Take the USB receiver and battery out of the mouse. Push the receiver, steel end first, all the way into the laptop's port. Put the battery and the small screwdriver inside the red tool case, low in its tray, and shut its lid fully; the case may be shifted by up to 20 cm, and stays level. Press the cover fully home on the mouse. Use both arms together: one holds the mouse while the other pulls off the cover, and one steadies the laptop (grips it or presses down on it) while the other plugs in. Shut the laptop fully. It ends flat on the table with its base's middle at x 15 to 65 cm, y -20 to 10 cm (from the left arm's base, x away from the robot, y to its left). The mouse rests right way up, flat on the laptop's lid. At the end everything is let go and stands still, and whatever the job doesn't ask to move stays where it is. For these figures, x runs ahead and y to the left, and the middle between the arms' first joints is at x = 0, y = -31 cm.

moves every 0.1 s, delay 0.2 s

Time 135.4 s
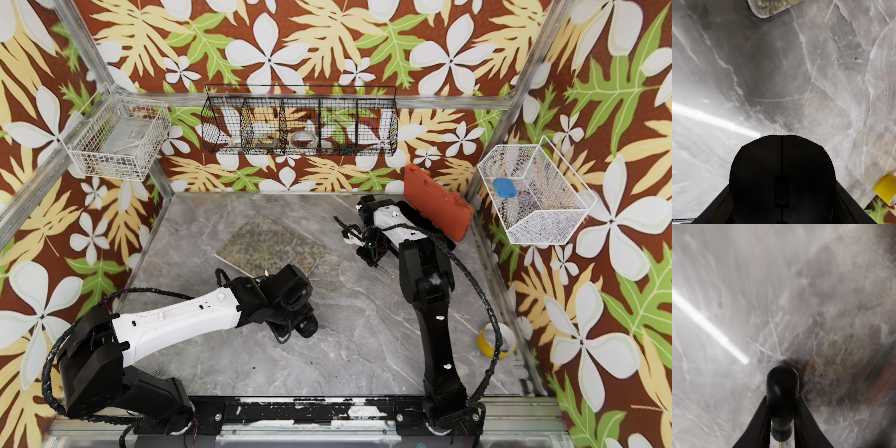C551 R531720388502600499561500579017 L481698332533591524573459554056

R511467508507503500490 L521480517506498473490
R520459513511505501490 L523477516507499473490
R528454517514507501490 L523474516508500474490
R534456519515508500490 L521474514508500476490
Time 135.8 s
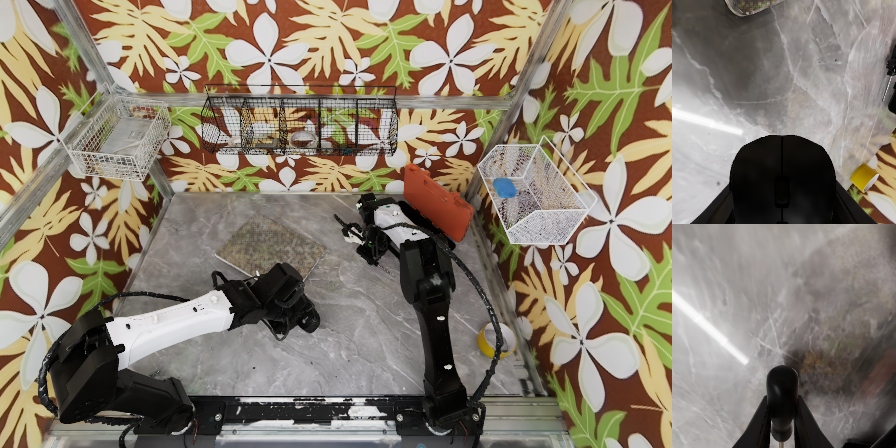C551 R531717389501600501561499579017 L483697336546584528564446555056

R540470520513508500490 L519473513508501477490
R542483522512507499490 L517471512508501477490
R544491524512506499490 L515470512508502477490
R533494519510504499490 L512473509507502481490
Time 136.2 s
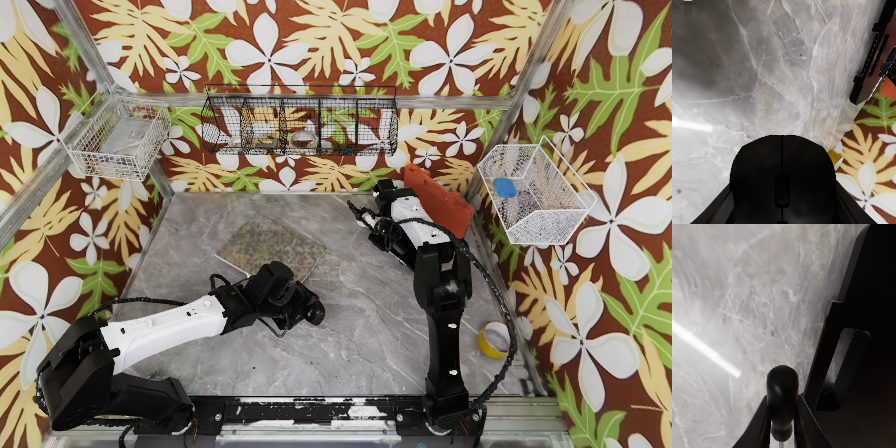C551 R540704394500599514568490573017 L487693339560573533552433552056

R532490522511503499490 L511471508508502482490
R533487525513502500490 L511469506508503481490
R539485528515503500490 L510467507509503479490
R533486523513503500490 L508471506508502483490
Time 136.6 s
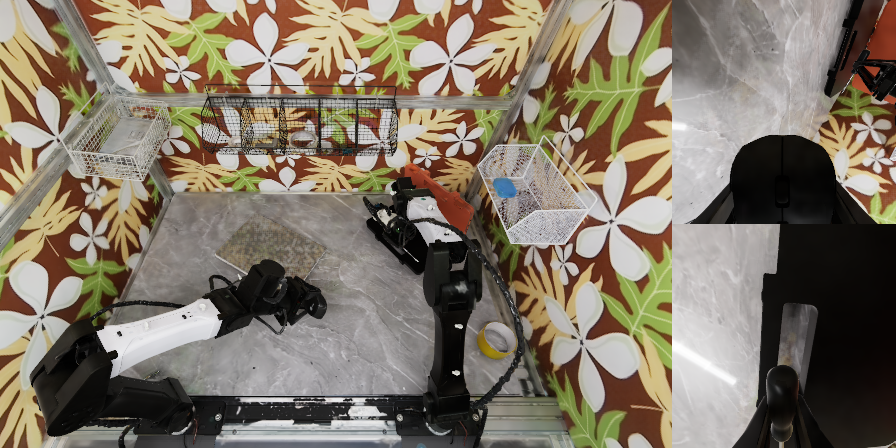C551 R551704399502598520572485567017 L489689341570562536542424549056

R533491525512503499490 L507466505510503480490
R531495528511502499490 L506459504513504477490
R523496524509501499490 L505463503511504479490
R518507523505501497490 L503457501514505478490
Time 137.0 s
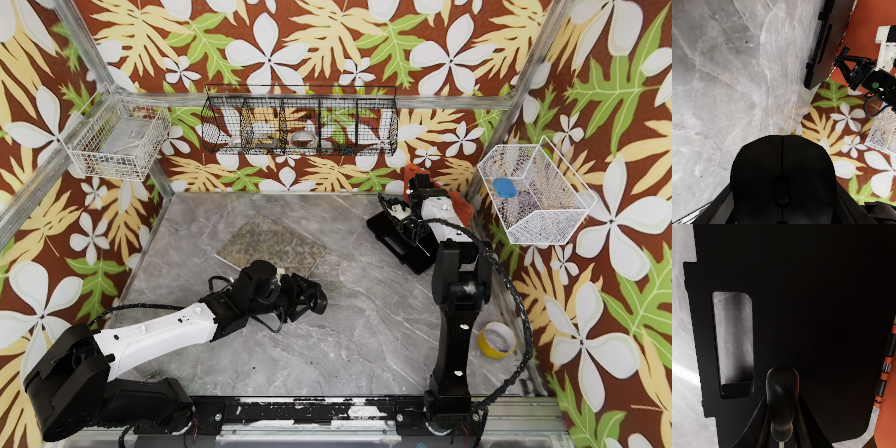C551 R562703404503596528576479562017 L489685342578550538532417545056

R513519523501501496490 L502451499516506476490
R509530521498501495490 L496447495518507473490
R509535515496501495490 L494443491520508472490
R508532509497501495490 L492441486523510472490
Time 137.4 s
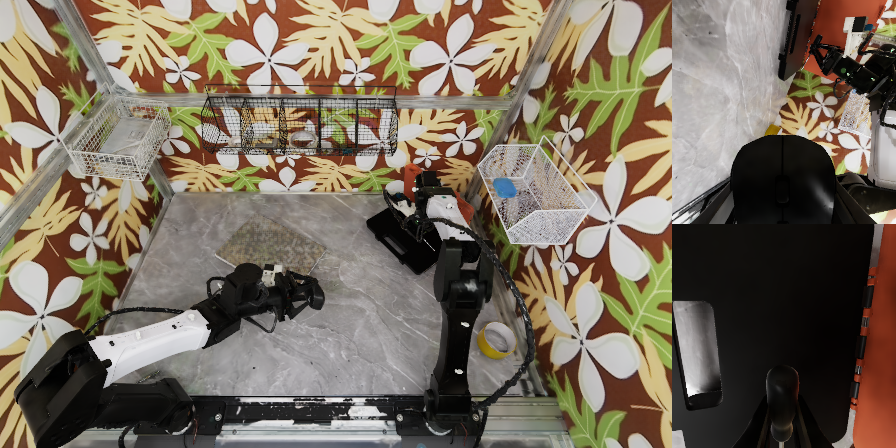C551 R566703409506595532577476559017 L489679343585534540518409538056

R506526508498501495490 L490439481524511473490
R504516508500501496490 L487441477525511475490
R503512508 L486445476524510478490
R502508508 L487451476523509481490
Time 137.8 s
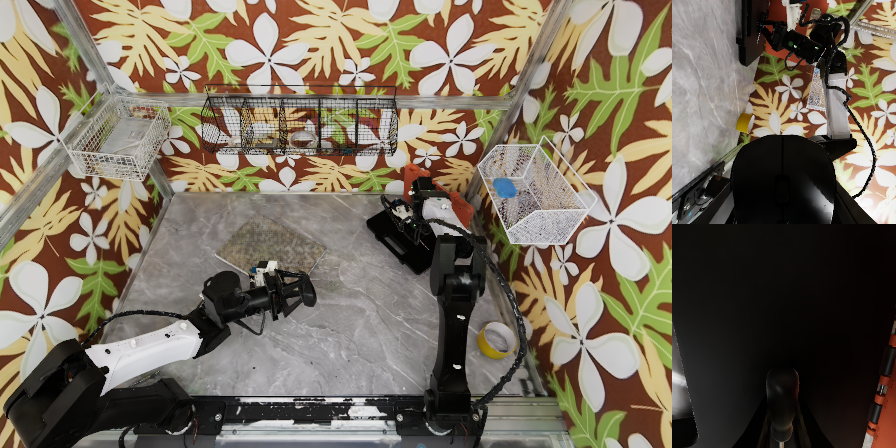C551 R568712410509596527577476560017 L485669340592509539500403524056

R503506508 L491462481518507486490
R503506508 L492468483516506489490
R502506508 L492472484514505490490
R502506507 L490474485513504491490
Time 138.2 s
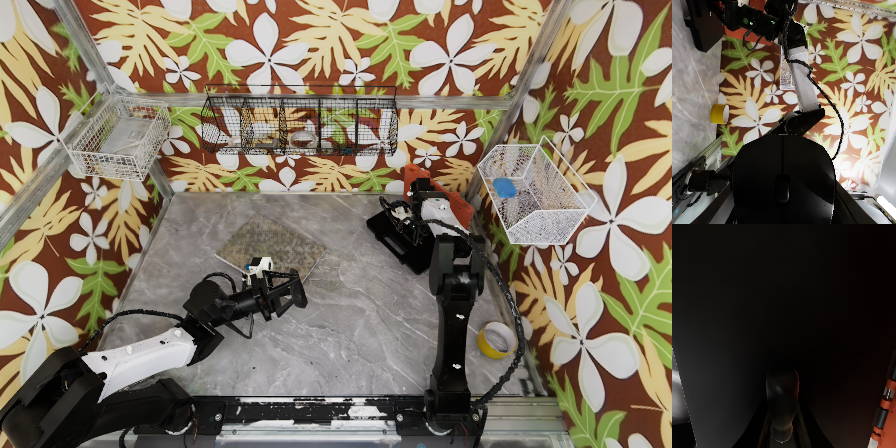C551 R568713410510596526576476560017 L482661336594491533487401511056

R501504505 L491477485512504491490
R501502502 L491478486512503492490
L492480487511503492490
L492481488511503493490
